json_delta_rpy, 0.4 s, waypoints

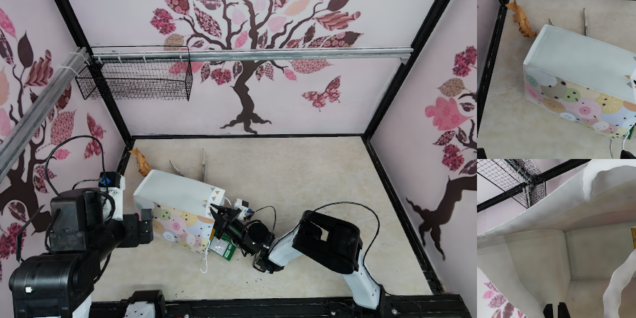R 273 147 175, 64 75 19, -18 39 -90, 5. L 148 308 359, 72 1 -70, 1 -100 -1, 93. Camera -129 63 884, 64 -1 -76, -2 -100 0

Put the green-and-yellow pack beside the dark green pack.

{"right": {"position": {"x": -8.1, "y": 2.1, "z": 20.1}, "rotation": {"roll": 6.0, "pitch": 0.2, "yaw": 3.0}, "grip": 0.00}, "left": {"position": {"x": 0.2, "y": 0.0, "z": 0.3}, "rotation": {"roll": 0.0, "pitch": -0.1, "yaw": 0.0}, "grip": 1.00}}
